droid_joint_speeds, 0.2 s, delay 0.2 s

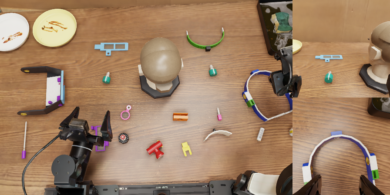R joints -26 87 65 -41 -11 -34, 345 -385 141, 49 -3 -87, 17 -98 13, 42. L joints -2 0 2 -5 9 -6, 236 207 188, 98 -21 -5, -21 -97 10, 94. Camera 36 34 888, 33 1 -94, -3 -100 -3

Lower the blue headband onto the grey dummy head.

[-0.18, 0.56, 0.47, -0.30, -0.02, -0.32, 0.57, 0.00, 0.00, 0.00, 0.00, 0.00, 0.00, 0.00]
